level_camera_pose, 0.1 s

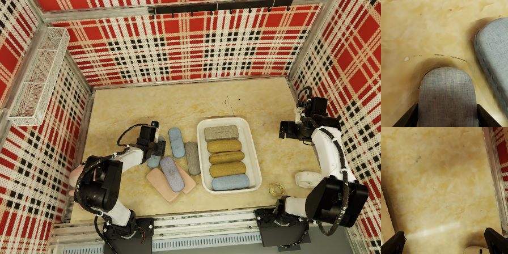R 406 809 441, 6 92 39, 99 0 -15, 92. L -182 947 459, 11 84 53, 98 -1 -19, 64. Camera 977, -2 86 51, 100 2 0
R602702360506592539599500485092 L455737365511584553598499481064

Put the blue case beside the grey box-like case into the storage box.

L455735365511584553598499481023
